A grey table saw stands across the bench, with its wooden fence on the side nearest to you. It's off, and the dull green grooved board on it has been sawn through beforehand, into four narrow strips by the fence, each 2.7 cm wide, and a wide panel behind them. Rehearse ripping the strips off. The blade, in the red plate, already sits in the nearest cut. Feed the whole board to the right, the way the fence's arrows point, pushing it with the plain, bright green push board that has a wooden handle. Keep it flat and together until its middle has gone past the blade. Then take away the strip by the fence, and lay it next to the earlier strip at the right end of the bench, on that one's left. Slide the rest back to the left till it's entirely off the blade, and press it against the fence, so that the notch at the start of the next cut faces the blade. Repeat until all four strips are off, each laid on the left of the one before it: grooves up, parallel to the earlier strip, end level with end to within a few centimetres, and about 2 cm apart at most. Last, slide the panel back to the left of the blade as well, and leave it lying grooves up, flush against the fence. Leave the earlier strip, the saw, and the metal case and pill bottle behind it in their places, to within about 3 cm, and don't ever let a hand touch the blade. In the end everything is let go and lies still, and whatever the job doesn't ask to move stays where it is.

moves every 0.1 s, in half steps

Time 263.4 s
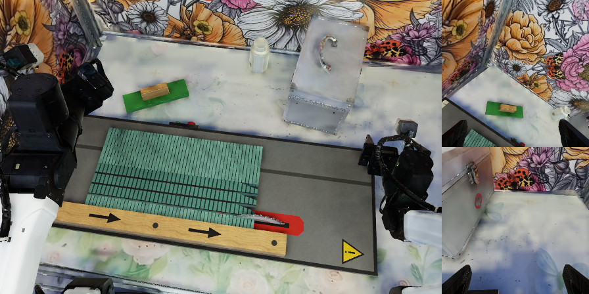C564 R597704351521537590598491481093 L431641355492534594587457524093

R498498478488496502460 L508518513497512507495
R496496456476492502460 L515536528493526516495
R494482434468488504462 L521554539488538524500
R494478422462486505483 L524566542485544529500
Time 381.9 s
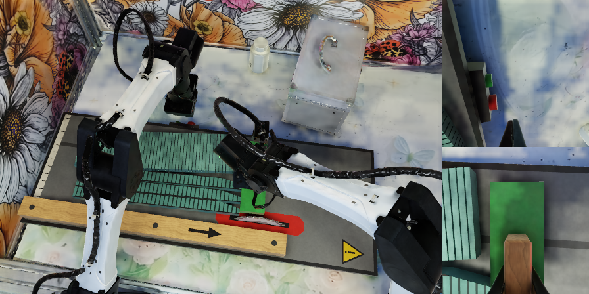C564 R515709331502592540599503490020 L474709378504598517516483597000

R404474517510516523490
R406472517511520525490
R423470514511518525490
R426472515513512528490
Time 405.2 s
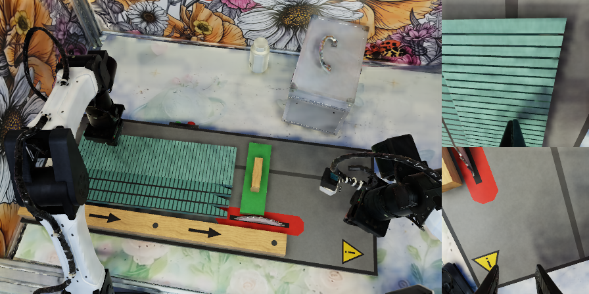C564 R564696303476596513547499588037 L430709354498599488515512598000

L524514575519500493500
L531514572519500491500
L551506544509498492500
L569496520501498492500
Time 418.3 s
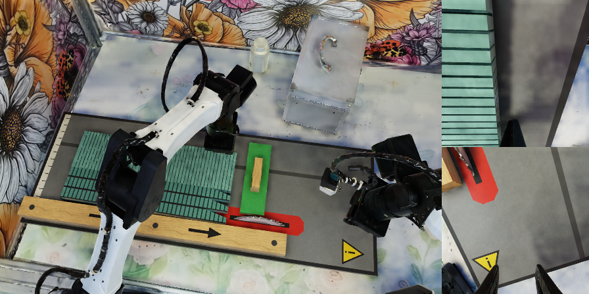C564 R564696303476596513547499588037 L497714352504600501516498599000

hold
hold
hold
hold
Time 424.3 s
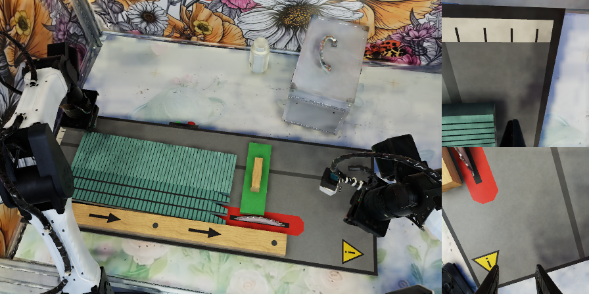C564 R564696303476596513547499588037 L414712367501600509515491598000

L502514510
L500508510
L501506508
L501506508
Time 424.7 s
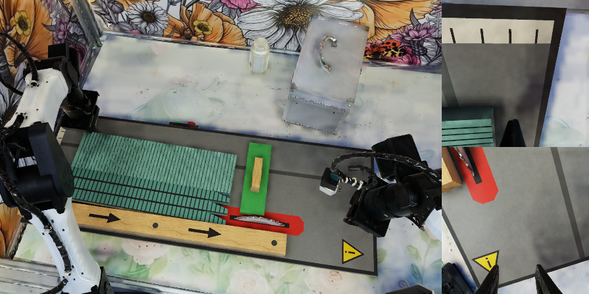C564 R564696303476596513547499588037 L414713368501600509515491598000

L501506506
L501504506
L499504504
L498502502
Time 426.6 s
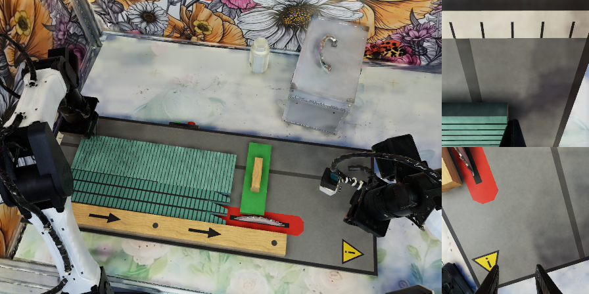C564 R564696303476596513547499588037 L414713362502600499517500599000

L486494368440496507500
L487494370440498507500
L487492370441498509500
L487494372440498507500
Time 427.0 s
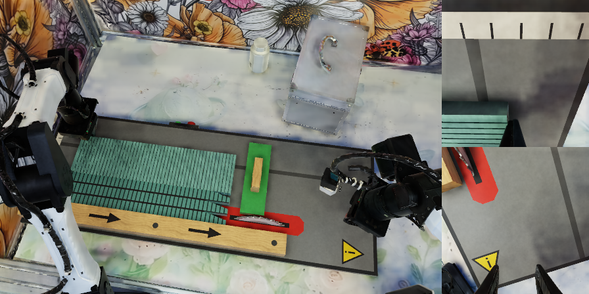C564 R564696303476596513547499588037 L413713361502600498517502599000

L487492372442498506500
L490498400454498506500
L491502428467498506500
L491502428467498506500
L493504448477498506500
L494504467483498505500
L496504476489498506500
L496504487493500505500
L495504497497500505500
L496504503501500504500
L497504509503500504500
L499502514507500503500
L499502516507500503500
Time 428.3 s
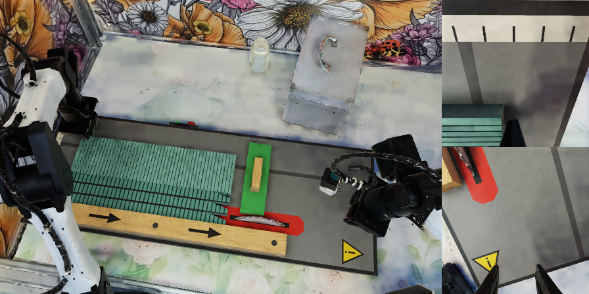C564 R564696303476596513547499588037 L413713363502600500517500599000

L499502518509500503500
L501502516506500501500
L502502512
L503502506
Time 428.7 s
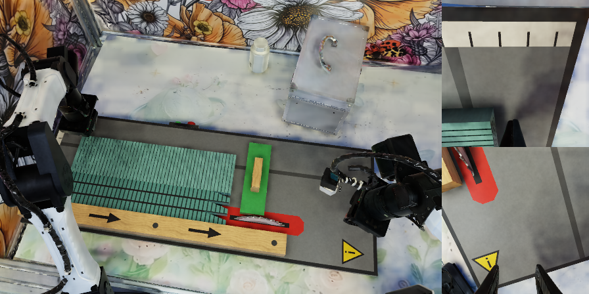C564 R564696303476596513547499588037 L413714365501600503517497599000

L505500503
L504498501
L504498501
L504498501
L504498501
hold
L509472496
L517444491496498499500
L527406493500500500540
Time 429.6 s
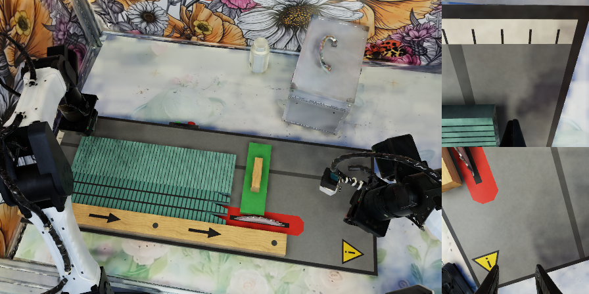C564 R564696303476596513547499588037 L413711365501600503517497599007

L536374498506504501540
L555400488509516504534
L565424478512526508509
L576448468512532510505
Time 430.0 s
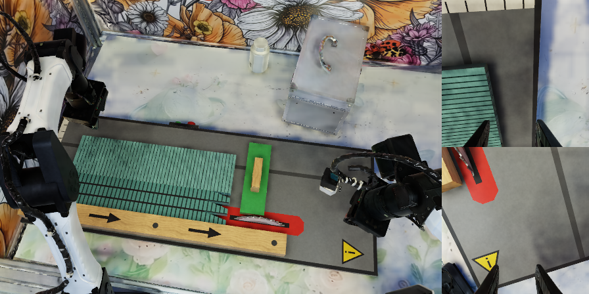C564 R564696303476596513547499588037 L422700365501600506525494597047

L577466466512536512500
L572476471515536514500
L569478475517536513500
L567474480519538515500
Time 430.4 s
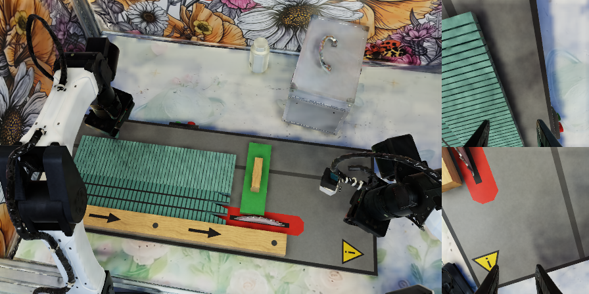C564 R564696303476596513547499588037 L437700359499600508544493590047

L568472482521538515500
L568470482521538513500
L568472482521536513500
L568472482521536513500
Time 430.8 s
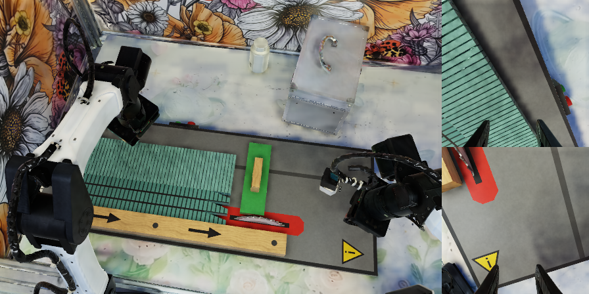C564 R564696303476596513547499588037 L451699354498599514561490578047

L567474480521536513500
L567474480521536513500
L567474480521536513500
L568474482520536511500
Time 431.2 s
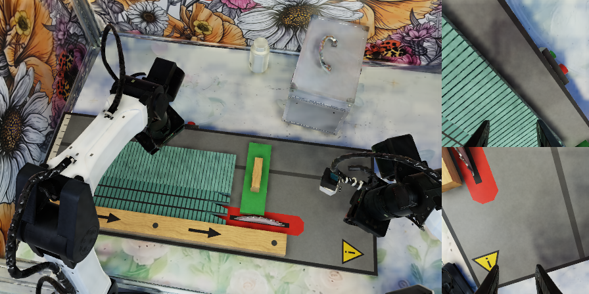C564 R564696303476596513547499588037 L464698349497598519576490564047

L568474482520536511500
L568474482520536511500
L568472482522536510500
L570474481520536511500
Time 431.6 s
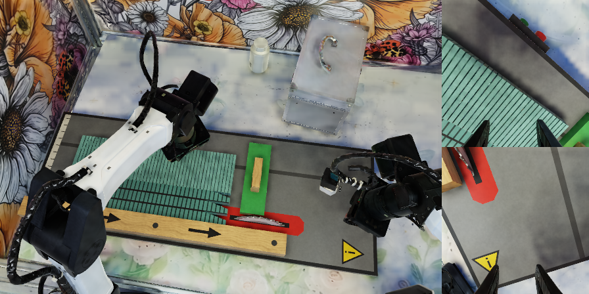C564 R564696303476596513547499588037 L478698345498597524588490546047

L570478483520536511500
L571480485520536511500
L573482489520536511500
L576482490518536511500
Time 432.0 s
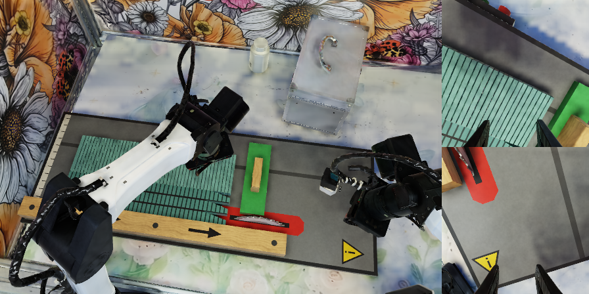C564 R564696303476596513547499588037 L491697339500596529596492527047

L578482492518536511500
L580482494520536509500
L580480492520536509500
L580478492520536509500
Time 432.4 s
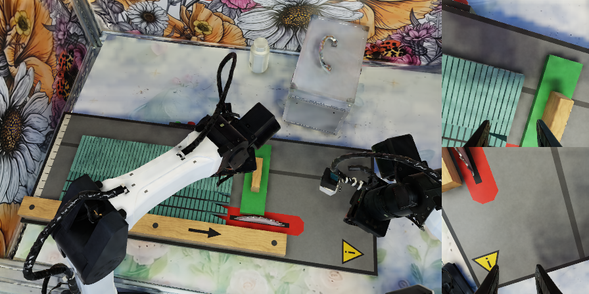C564 R564696303476596513547499588037 L504697334502594533600496507047

L582478493519536507500
L555480502517524505500
L547484504517520503500
L543486504515518503500
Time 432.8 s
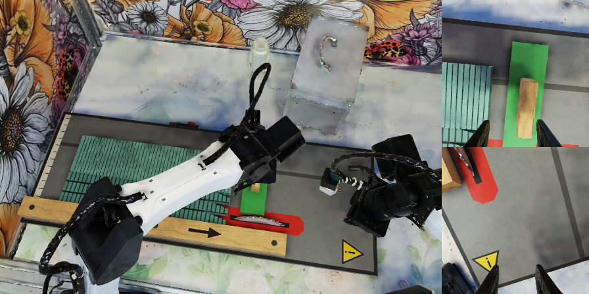C564 R564696303476596513547499588037 L514697331505593536600498492047

L548486506514516501500
L544486506514514499500
L530494507512510500500
L514500512512506500500
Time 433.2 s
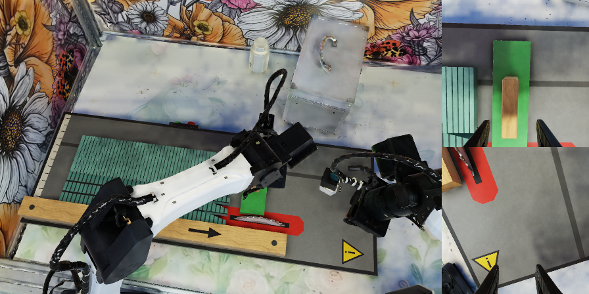C564 R564696303476596513547499588037 L519698329507593537599499485047

L508504513510502500500
L502510512509502503500
L497516509507502505500
L496520509507500505500
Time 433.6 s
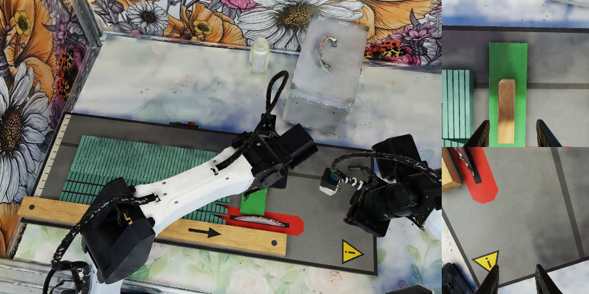C564 R564696303476596513547499588037 L520699330507592538599499484047

L496518509507500505500
L497510509507500503500
L497504509507500503500
L497500509507500503500
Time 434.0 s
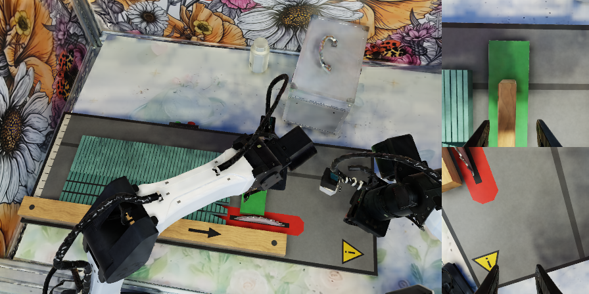C564 R564696303476596513547499588037 L520701330507592538599499485047

L497500509507500503500
L497500509507500503500
L497500509507500503500
L497502507507500503500
L499502504
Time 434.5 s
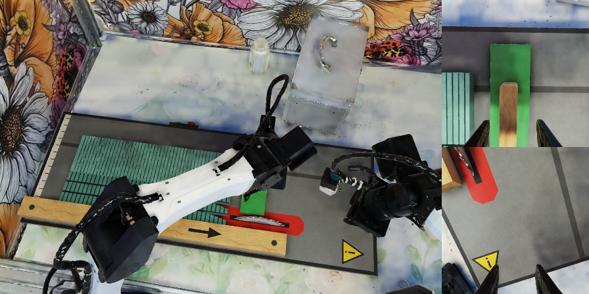C564 R564696303476596513547499588037 L519701331506592540599500485047

hold
hold
hold
hold
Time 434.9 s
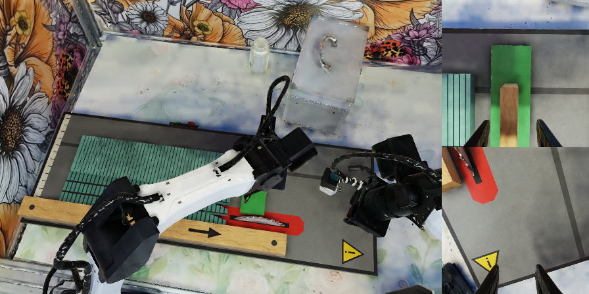C564 R564696303476596513547499588037 L519701331505591541599501485047

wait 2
L498512502
L497526507499500496500
L495540507
L497544505500502498500
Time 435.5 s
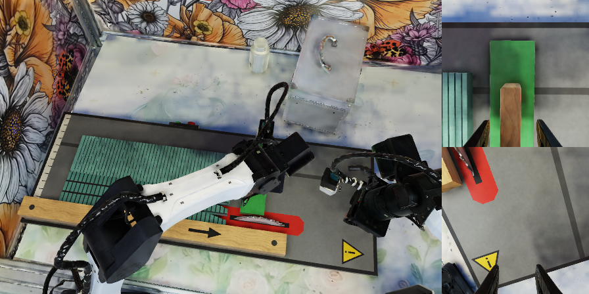C564 R564696303476596513547499588037 L518706331505591541599502484047

L503536504
L503530506
L503518506
L505508505
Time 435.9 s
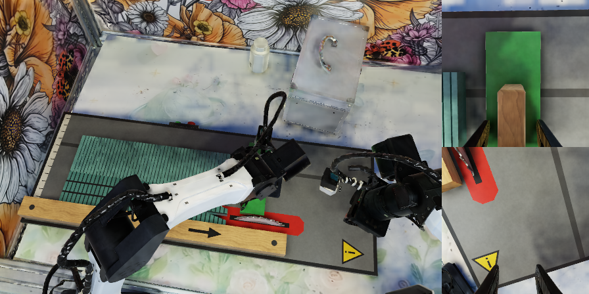C564 R564696303476596513547499588037 L518711330505591541598502483047

L505500505499500496493
L503500506498500498493
L501500504498500498495
hold
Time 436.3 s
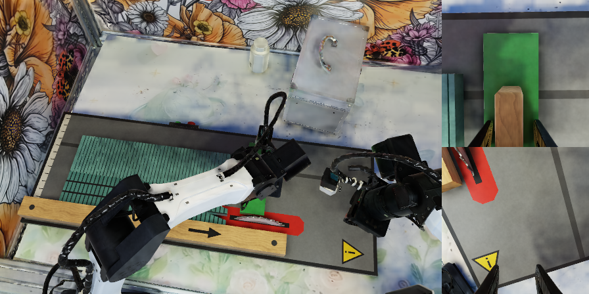C564 R564696303476596513547499588037 L518711331506591541598502483041

hold
hold
L502498502498500498460
L502498500498500498460
L502500500498500498481
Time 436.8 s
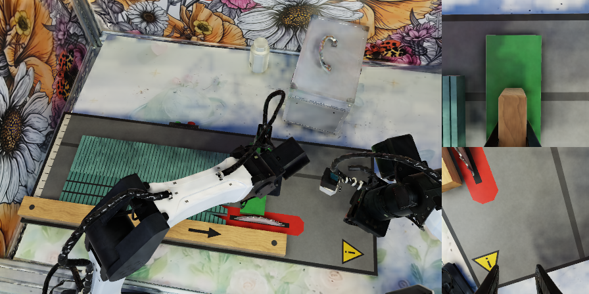C564 R564696303476596513547499588037 L518711331506591541599501483020

L504500497498500498481
L504500497500500498481
L497466496
L491432497498498498490
L487396498
L484368503503500495490
